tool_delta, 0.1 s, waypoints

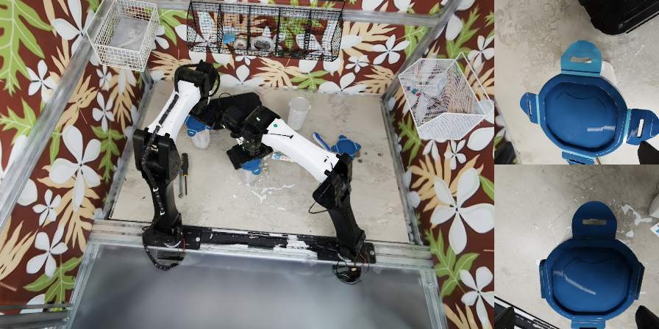R 16 769 426, -7 99 12, 87 0 49, 93. L -173 761 591, -21 95 23, 92 27 -30, 93. Camera 944, 1 88 47, 100 -2 0

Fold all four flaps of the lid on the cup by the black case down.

R503503499500501501501 L500500500501500501501
